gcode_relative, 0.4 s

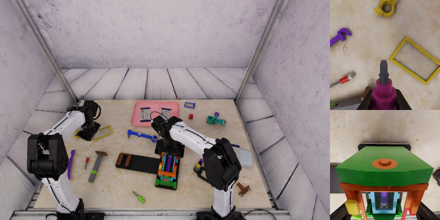R 269 -90 100, 0 -1 -100, -17 -99 1, 82. L 383 336 93, 13 24 -96, 92 -40 3, 27. Camera -133 -67 892, 66 0 -75, 0 -100 0

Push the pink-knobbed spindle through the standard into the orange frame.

T1 G91 G1 X0.0 Y0.0 Z0.0 A0.0 B0.0 C0.0 S72.0
T2 G91 G1 X-5.0 Y-18.1 Z39.9 A0.1 B-2.7 C-2.7 S0.0
